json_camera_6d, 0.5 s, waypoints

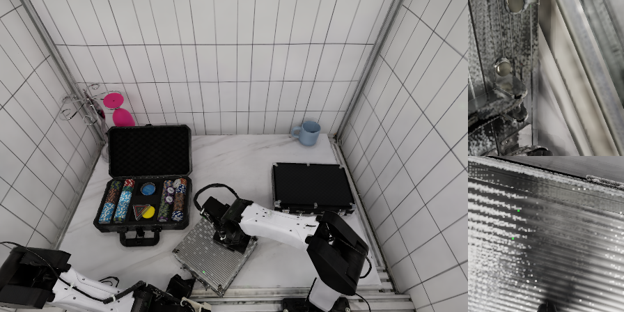R -12 290 808, -8 59 80, 91 37 -19, 0. L -137 403 789, 38 -3 92, -37 91 18, 0. Camera 881, -1 -65 -76
{"right": {"position": [-0.012, 0.290, 0.808], "rotation": [0.412, -0.713, 0.567, 0.908, 0.374, -0.190], "gripper": 0.000}, "left": {"position": [-0.137, 0.403, 0.789], "rotation": [0.849, 0.408, -0.337, -0.369, 0.913, 0.176], "gripper": 0.000}}

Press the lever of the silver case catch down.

{"right": {"position": [0.004, 0.314, 0.818], "rotation": [0.401, -0.703, 0.588, 0.916, 0.309, -0.255], "gripper": 0.000}, "left": {"position": [-0.130, 0.397, 0.797], "rotation": [0.843, 0.412, -0.346, -0.366, 0.911, 0.191], "gripper": 0.000}}
